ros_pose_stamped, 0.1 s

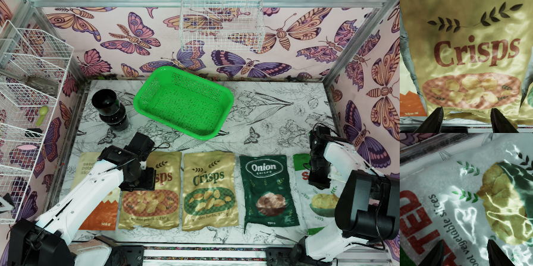R 257 -429 39, -21 -39 -90, -92 40 4, 50. L 220 212 102, 0 -2 -100, 1 -100 2, 53. Camera 19 14 897, 45 1 -89, 1 -100 0
right_pose: {position: {x: 0.2574, y: -0.4289, z: 0.0394}, orientation: {x: 0.538, y: -0.812, z: 0.109, w: 0.199}}
right_gripper: {position: 0.0502}
left_pose: {position: {x: 0.2204, y: 0.2120, z: 0.1021}, orientation: {x: 1.000, y: 0.005, z: 0.000, w: 0.009}}
left_gripper: {position: 0.0529}

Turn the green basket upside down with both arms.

right_pose: {position: {x: 0.2800, y: -0.4101, z: 0.0658}, orientation: {x: 0.690, y: -0.693, z: 0.140, w: 0.153}}
right_gripper: {position: 0.0381}
left_pose: {position: {x: 0.2204, y: 0.2122, z: 0.1021}, orientation: {x: 1.000, y: 0.006, z: 0.000, w: 0.008}}
left_gripper: {position: 0.0535}
